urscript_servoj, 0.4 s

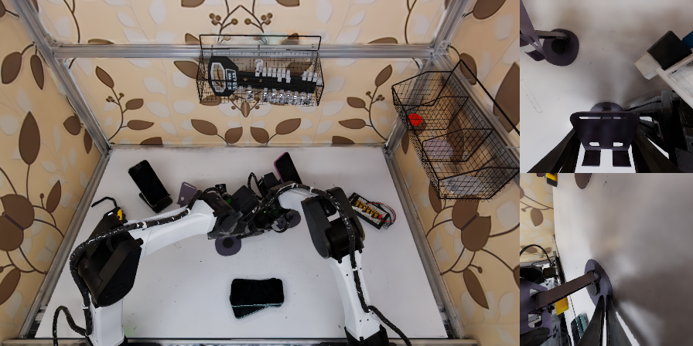R joints 25 134 90 -38 -51 -1, 341 9 13, -27 75 -61, 40 -49 -78, 0. L joints -47 112 83 -49 -22 -54, 336 49 78, 42 11 -90, 19 -98 -3, 58. Camera -113 -57 884, 63 0 -78, 0 -100 0
servoj([0.4422, 2.3369, 1.5732, -0.6716, -0.8891, -0.0246]) # right
rq_move(255) # right
servoj([-0.8142, 1.9528, 1.4530, -0.8537, -0.3890, -0.9454]) # left
rq_move(97) # left

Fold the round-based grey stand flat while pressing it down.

servoj([0.4423, 2.3468, 1.5631, -0.6587, -0.8182, -0.0265]) # right
servoj([-0.9938, 1.9086, 1.1653, -0.5383, -0.7261, -1.0374]) # left
rq_move(136) # left
